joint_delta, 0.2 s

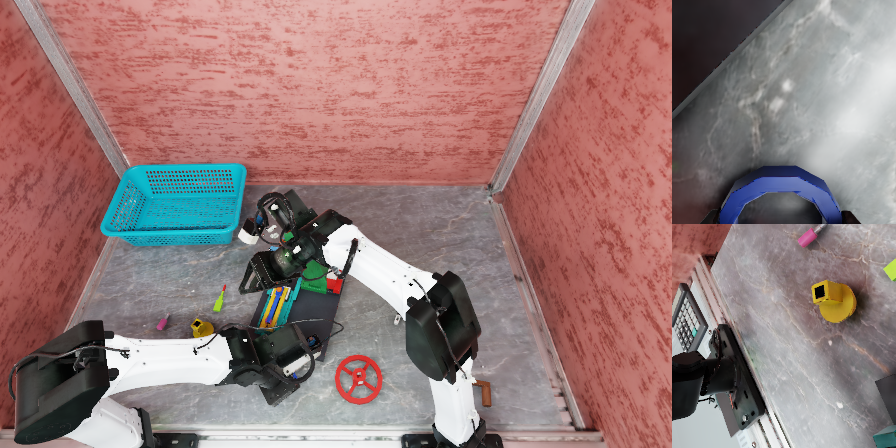R joints 43 113 101 -49 -44 16, 262 102 205, -21 75 -63, 56 -44 -70, 26. L joints -63 90 46 -30 -2 -7, 139 39 18, 14 -21 -97, -84 -55 0, 50. Camera -123 -66 882, 63 -1 -78, 0 -100 1

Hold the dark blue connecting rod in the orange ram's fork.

R500500500500500500499 L503431517417496504458
